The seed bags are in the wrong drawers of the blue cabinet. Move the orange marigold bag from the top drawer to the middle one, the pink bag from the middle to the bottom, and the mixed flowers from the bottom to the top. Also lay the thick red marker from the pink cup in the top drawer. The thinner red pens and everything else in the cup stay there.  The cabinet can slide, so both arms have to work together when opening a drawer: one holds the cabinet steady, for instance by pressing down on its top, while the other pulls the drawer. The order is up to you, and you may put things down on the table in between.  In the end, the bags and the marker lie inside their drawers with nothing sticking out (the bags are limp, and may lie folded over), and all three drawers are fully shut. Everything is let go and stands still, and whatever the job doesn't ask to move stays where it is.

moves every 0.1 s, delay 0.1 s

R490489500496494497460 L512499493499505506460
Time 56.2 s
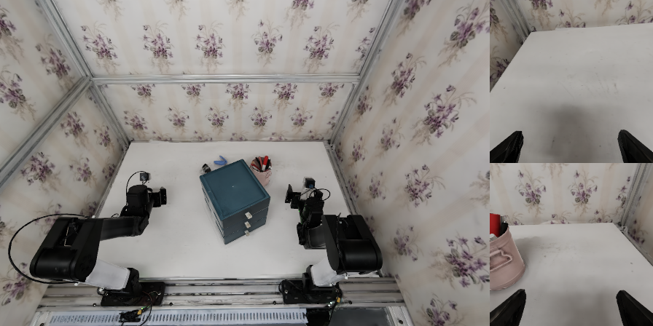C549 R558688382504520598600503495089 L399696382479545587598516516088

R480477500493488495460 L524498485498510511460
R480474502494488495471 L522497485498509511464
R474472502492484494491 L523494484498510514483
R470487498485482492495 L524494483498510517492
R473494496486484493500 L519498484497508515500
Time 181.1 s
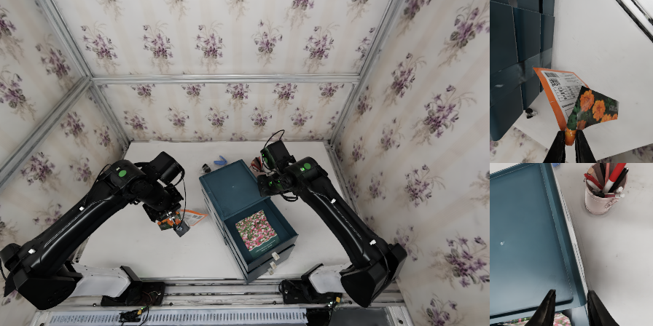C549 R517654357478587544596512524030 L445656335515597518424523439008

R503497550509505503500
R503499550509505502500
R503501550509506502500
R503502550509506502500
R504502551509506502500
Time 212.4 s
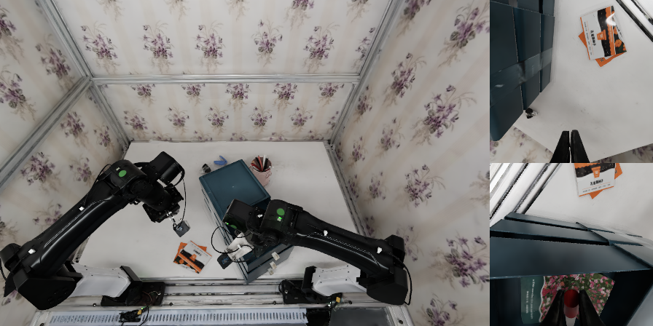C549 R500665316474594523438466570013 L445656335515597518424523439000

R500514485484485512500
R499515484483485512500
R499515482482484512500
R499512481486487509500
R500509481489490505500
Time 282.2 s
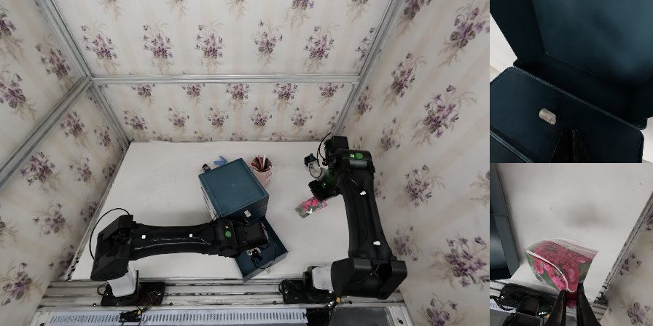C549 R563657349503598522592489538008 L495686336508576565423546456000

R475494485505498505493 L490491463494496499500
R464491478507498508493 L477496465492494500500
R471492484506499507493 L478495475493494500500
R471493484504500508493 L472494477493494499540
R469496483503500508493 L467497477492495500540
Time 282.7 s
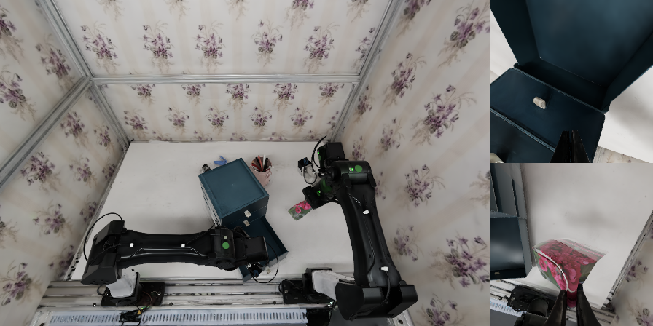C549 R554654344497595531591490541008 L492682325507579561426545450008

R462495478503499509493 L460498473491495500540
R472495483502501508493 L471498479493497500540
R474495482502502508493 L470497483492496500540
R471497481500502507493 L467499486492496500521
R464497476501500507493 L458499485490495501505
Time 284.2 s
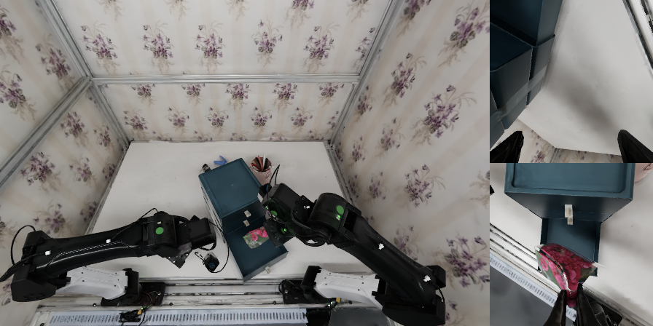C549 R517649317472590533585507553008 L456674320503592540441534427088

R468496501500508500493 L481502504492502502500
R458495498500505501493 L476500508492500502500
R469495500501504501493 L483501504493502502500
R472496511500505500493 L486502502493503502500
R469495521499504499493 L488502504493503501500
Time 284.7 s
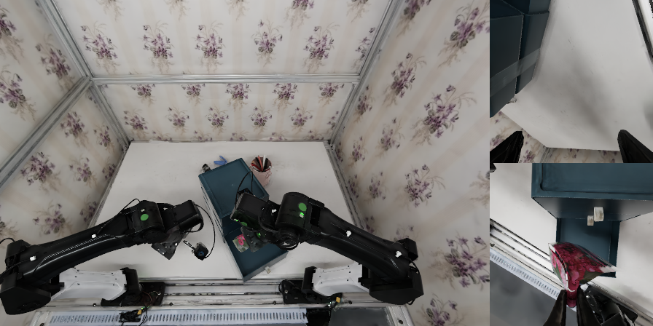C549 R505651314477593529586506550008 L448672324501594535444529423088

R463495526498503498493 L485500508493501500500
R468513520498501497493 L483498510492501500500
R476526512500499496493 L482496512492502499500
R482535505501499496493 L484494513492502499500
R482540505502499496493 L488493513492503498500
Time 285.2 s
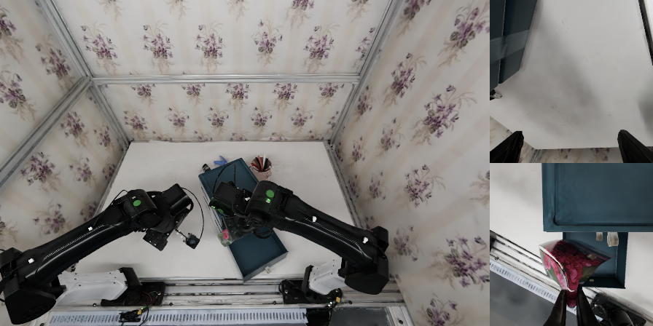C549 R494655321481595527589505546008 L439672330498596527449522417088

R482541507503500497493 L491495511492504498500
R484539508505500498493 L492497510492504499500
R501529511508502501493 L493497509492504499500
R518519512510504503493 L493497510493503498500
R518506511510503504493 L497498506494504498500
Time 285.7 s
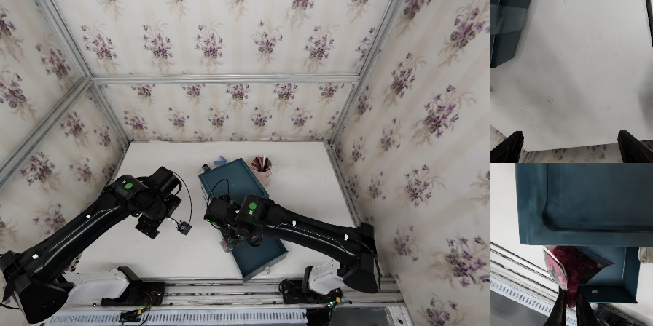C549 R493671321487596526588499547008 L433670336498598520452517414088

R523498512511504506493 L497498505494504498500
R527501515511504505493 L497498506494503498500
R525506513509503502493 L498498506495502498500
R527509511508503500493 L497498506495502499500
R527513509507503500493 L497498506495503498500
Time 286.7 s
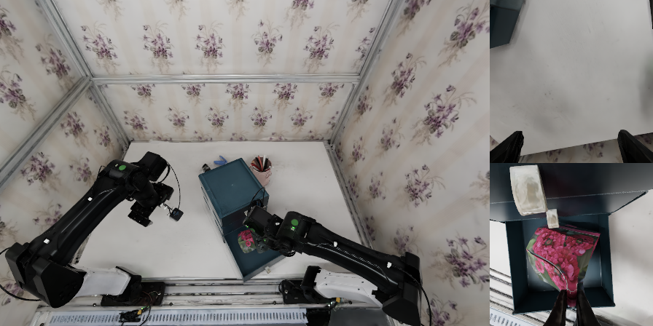C549 R516681323485592536593500538008 L426668342499599513455511411088

R516526499497501496493 L496499506494502498500
R515536498494502493493 L495497508494501498500
R511539497493502491493 L494498509493501498500
R504539498493501490493 L498499504494502498500
R501540499494501490493 L501500500495503498500
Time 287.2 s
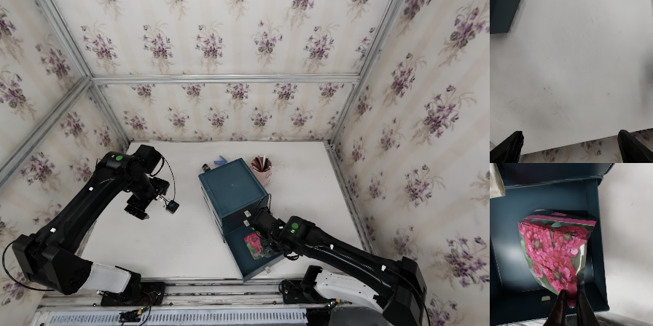C549 R523693322494596529594496534008 L422667347499600509458508410088

R501540499494502490493 L505501497496504498500
R501540499494503490493 L505501497497503498500
R499527500496503493493 L505501498497503498500
R498515501499502497493 L505501499497502498500
R498504501 L504501499498502498500
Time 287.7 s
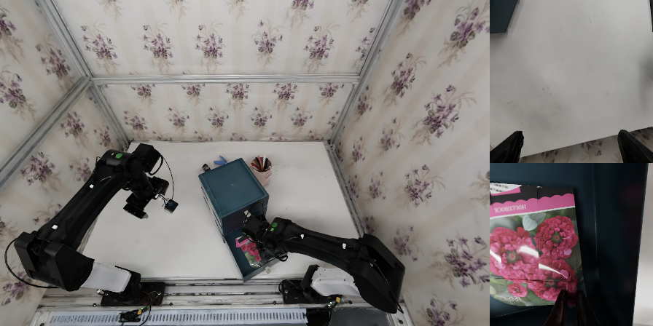C549 R524707321508598518593486533008 L421667347500600507456506410088

R499502500 L503501499
R501502499501500499517 L502500499
R502502499500500498517
R503502499500500498514
R503502500
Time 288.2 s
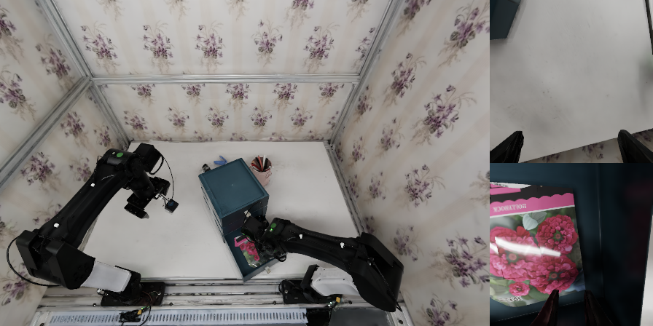C549 R523707321507598519594487533024 L422668346502600505455505411088

R503502500
R502501500
R500486497501499500500
R499472494
R498465494501499502500
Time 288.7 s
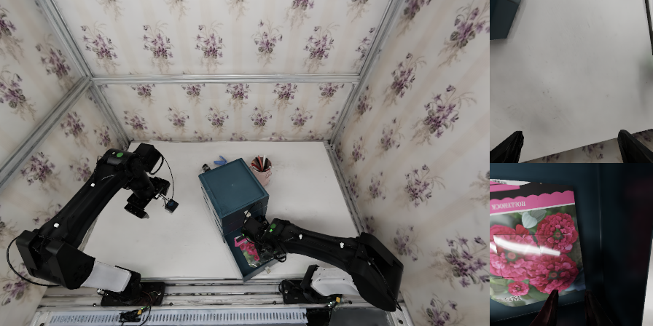C549 R523707320508598519593486533024 L422668346502600505455505411088

R496460495501496508500
R499466493500494510500
R500470491499492511500
R499479493498493508500
R496481495498493508500
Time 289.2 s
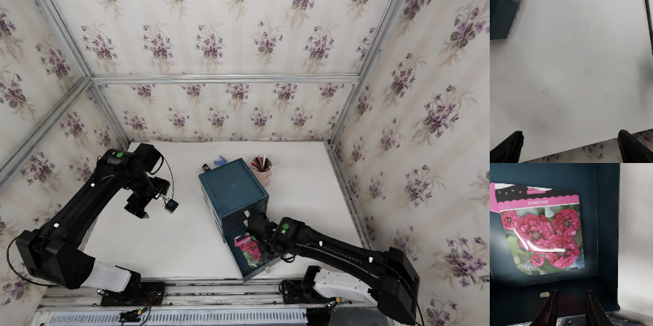C549 R523696318497598522593494537024 L422668346502600505455505411088

R495483495498493508500
R494482496498493509500
R494481497499493510500
R493481497499493509500
R493482496500493509500
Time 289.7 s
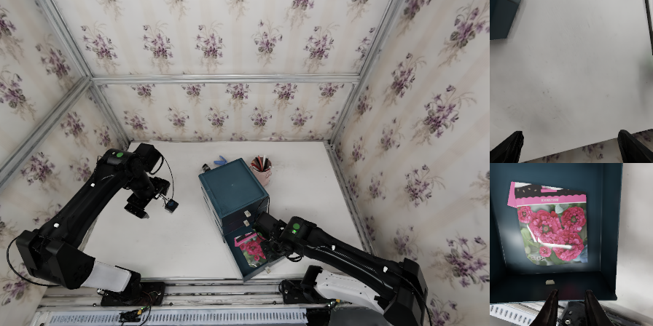C549 R523692316489598519591502542024 L422668346502600505455505411088

R493482497500493509500
R494484498500494508500
R494487499500496506500
R494489500500496504500
R494490500500497504500
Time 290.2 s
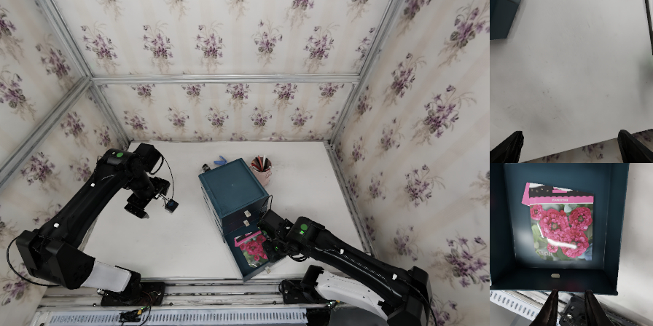C549 R522689315483597518589507546024 L422668346502600505455505411088

R494490501501497504500
R494490501501497504500
R496491501501498503500
R498494501
R499498500
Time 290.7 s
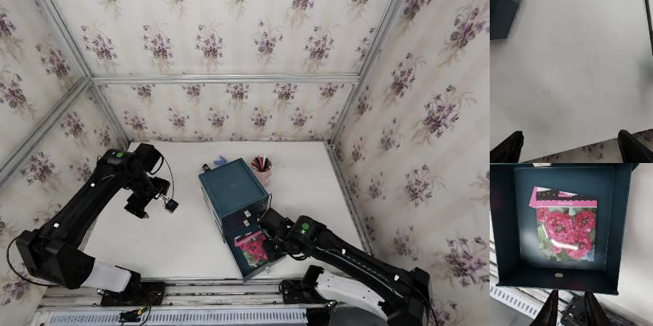C549 R521687315480596518587509548024 L422668346502600505455505411088

hold
hold
hold
R498502495503493498476
R495504491506486496476
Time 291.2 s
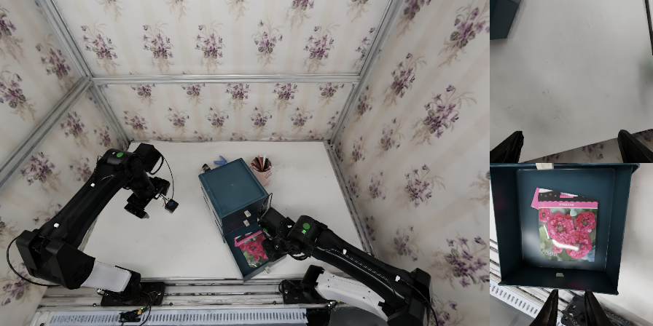C549 R521687315480596518587509548017 L422668346502600505455505411088

R494506486508480495492
R496508487510479493500
R499510486511480492500
R499511486512480491500
R500510485513480492500
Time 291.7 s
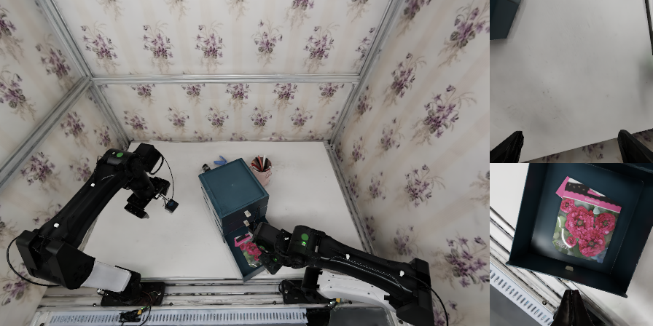C549 R517687308478595521570501571000 L422668346502600505455505411088

R501510485513481492500
R502511486514481493500
R504512487514482493500
R506515491515483493500
R506516494515484495500
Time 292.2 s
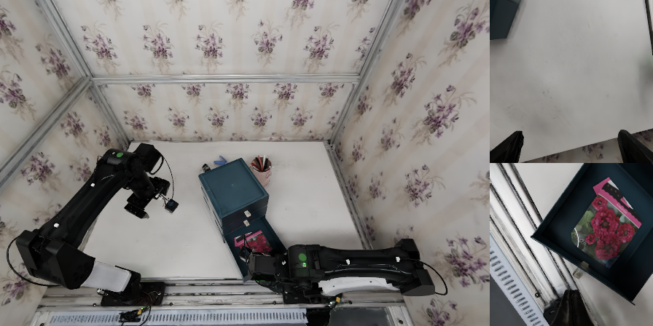C549 R516689299477594526542486589000 L422668346502600505455505411088

R505519498516484496500
R503520501516483497500
R499521505516482498500
R495522507516481499500
R493524509516479499500
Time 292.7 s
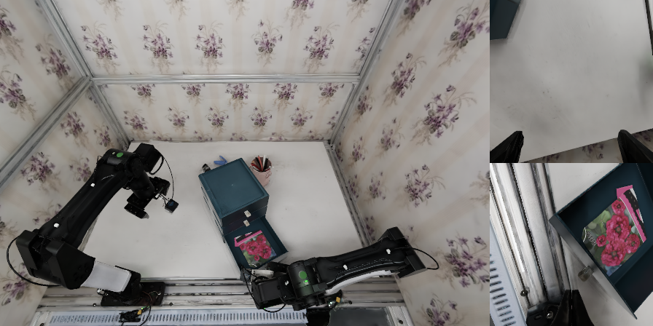C549 R518697295475591534517470594000 L422668346502600505455505411088

R491525509516478498500
R488518515513483499500
R484511520510488500500
R478504530511492500500
R476503537512493498500
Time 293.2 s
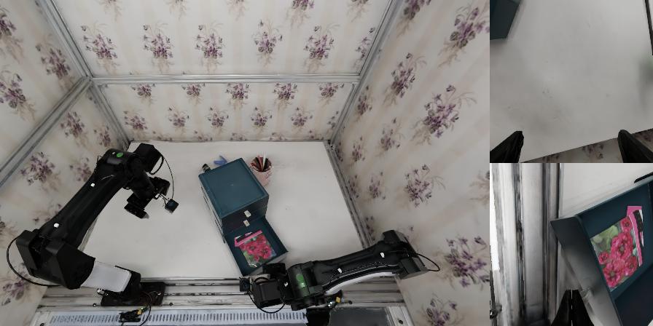C549 R515704300470587539497458591000 L422668346502600505455505411088

R474504539515492495500
R473504541517492493500
R472501539518491494500
R470496542519492496500
R467491545520493498500
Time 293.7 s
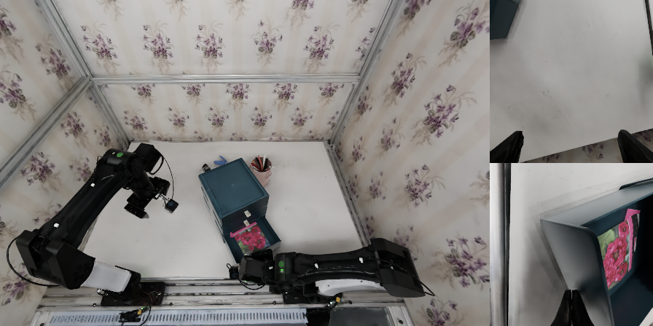C549 R509707314477584549486447584000 L422668346502600505455505411088

R467490545519494499500
R473489535516496500500
R475489530512497502500
R478489527510498503500
R481491527508499503500
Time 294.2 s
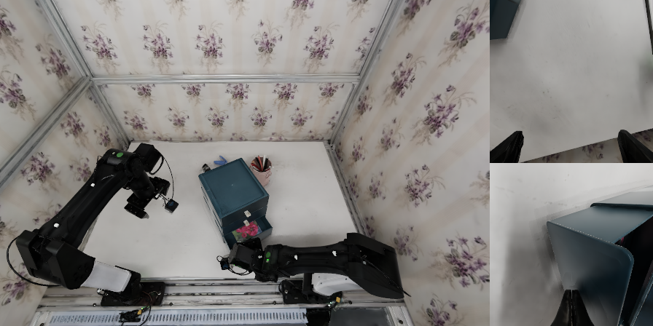C549 R502707326478578559477437574000 L422668346502600505455505411088

R483492523507500503500
R485493519505500503500
R486494516505500503500
R487495515504500503500
R488496513503500503500
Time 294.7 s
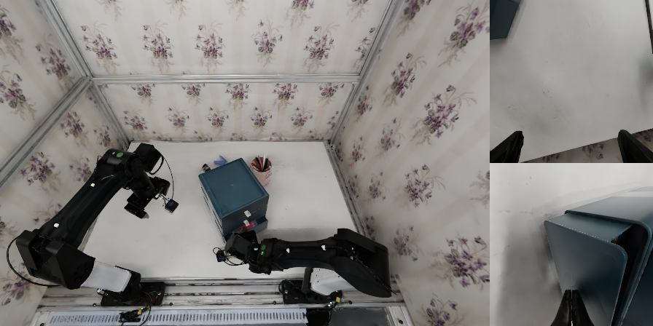C549 R498706333478575562476434571000 L422668346502600505455505411088

R488496513503500503500
R489497513503500503500
R490497510503500503500
R491497507502501503500
R493497505502501503500
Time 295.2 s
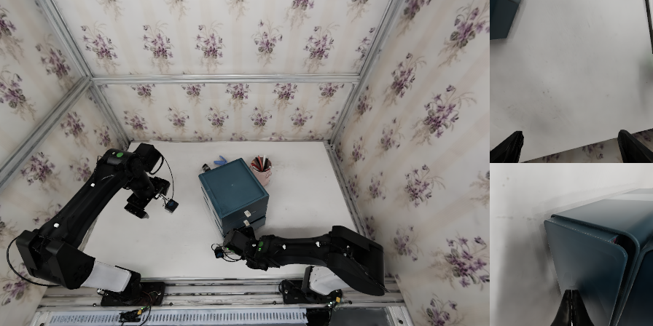C549 R496706336478574563475433570000 L422668346502600505455505411088

R493497504502501503500
R494498504502501503500
R494498504501501503500
R495498504501501503500
R497498503
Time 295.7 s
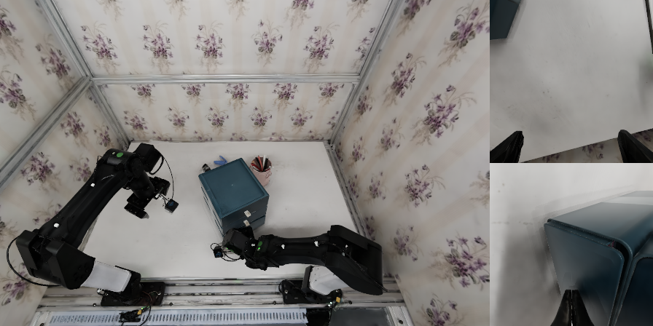C549 R495706336477574563476433570000 L422668346502600505455505411088

R498499502
hold
hold
hold
hold
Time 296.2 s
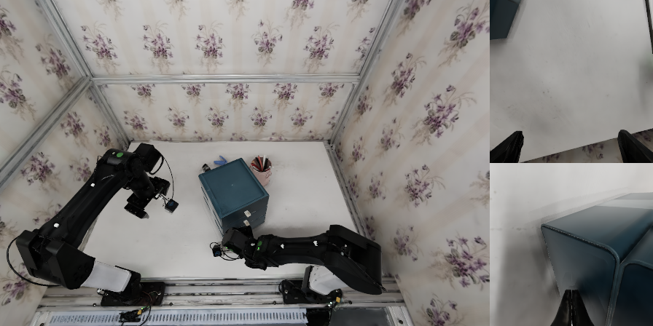C549 R494705337476573564477432569000 L422668346502600505455505411088

R501500502
R500500503
R500500503
R499500503
R499499502
R499498502
R499498502
R499498502
R499498502
R499498502
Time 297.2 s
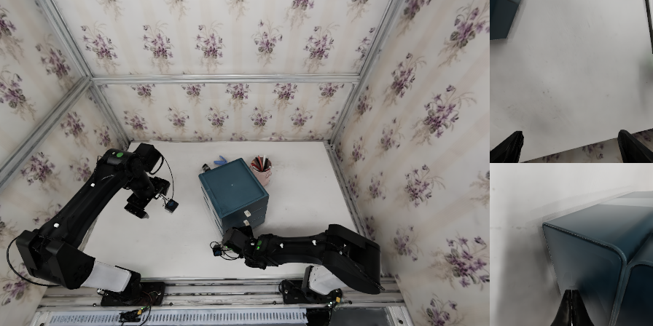C549 R494706337476574564477432570000 L422668346502600505455505411088

R499498501
R499498501
R499498501
R499498501
R499498501
R499498501
R499498501
R499498501
R499499501
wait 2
R506495489
R513490477
R524484470
R535486465
R547496466497502493500
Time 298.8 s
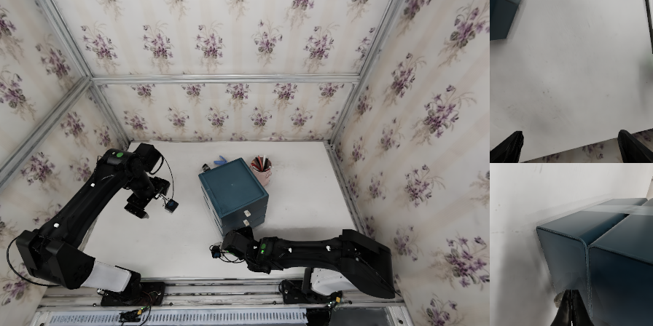C549 R493697334470568567482427566000 L422668346502600505455505411088

R560496475495503489500
R567491485494503487500
R570482499494502487540
R567478507493500487540
R562477506493496487540
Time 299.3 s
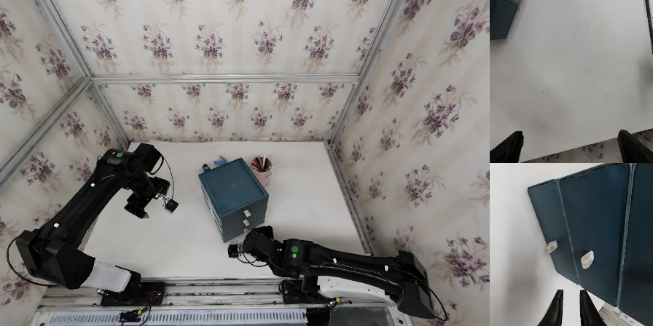C549 R510683331472566570489425566027 L422668346502600505455505411088

R557481500492492487540
R537498490491489488540
R516512483490487489522
R499523479489486491506
R498523481490489493500
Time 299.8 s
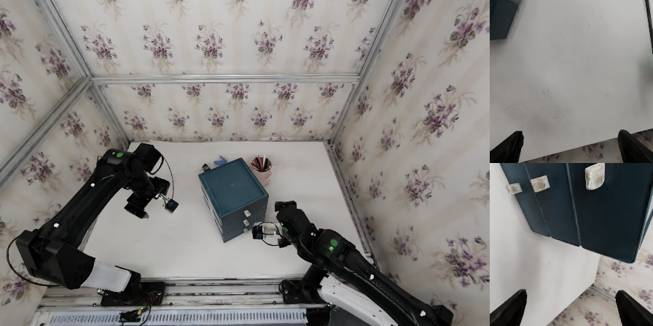C549 R528670337478565573488424564087 L422668346502600505455505411088

R499520484491492495500
R499519485492493496500
R500516488493495496500
R501513491495497497500
R502510495497499498500
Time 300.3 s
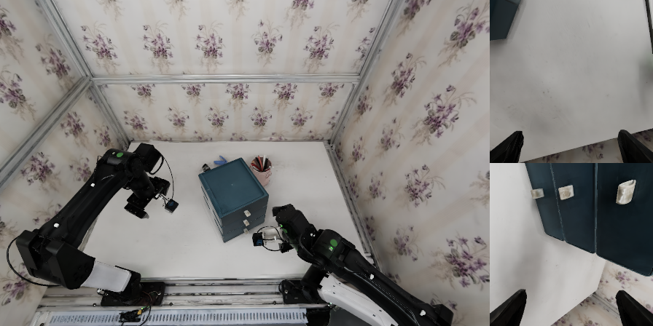C549 R527673334475570567480429568088 L422668346502600505455505411088

R501506498
hold
hold
R500498501
R500498501
